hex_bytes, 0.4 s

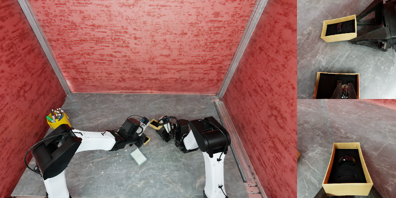R 71 797 537, -66 41 63, 69 0 73, 45. L -29 755 463, 48 70 53, 74 0 -67, 8. Camera 815, 0 71 71, 100 0 0

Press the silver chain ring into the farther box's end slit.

7FB8038058008008008F58017F87FF80A8057FAF5F
